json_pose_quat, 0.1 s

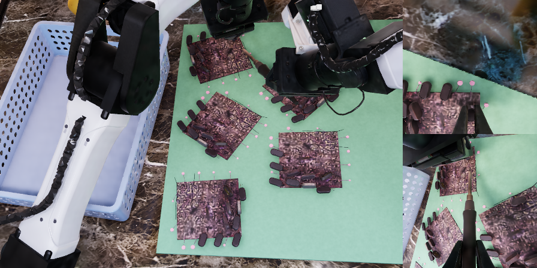R 346 -9 68, 36 54 -76, 28 -84 -46, 15. L 483 71 25, 23 10 -97, 34 -94 -1, 9. Camera -121 -3 736, 48 14 -87, 7 -99 -12
{"right": {"position": [0.346, -0.009, 0.068], "rotation": [0.267, -0.935, -0.085, -0.219], "gripper": 0.015}, "left": {"position": [0.483, 0.071, 0.025], "rotation": [0.028, -0.977, -0.173, -0.124], "gripper": 0.009}}

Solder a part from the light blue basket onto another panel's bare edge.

{"right": {"position": [0.348, -0.008, 0.070], "rotation": [0.269, -0.933, -0.083, -0.226], "gripper": 0.000}, "left": {"position": [0.482, 0.070, 0.019], "rotation": [0.026, -0.976, -0.174, -0.125], "gripper": 0.005}}
